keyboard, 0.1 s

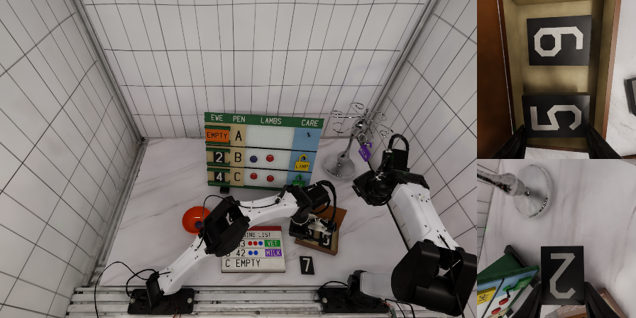R 426 711 460, 0 87 49, 49 43 -76, 43. L 234 847 371, 26 96 2, -30 10 -95, 59. Camera 885, 0 76 65, 100 1 0

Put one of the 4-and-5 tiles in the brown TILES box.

R> x11 L> z12
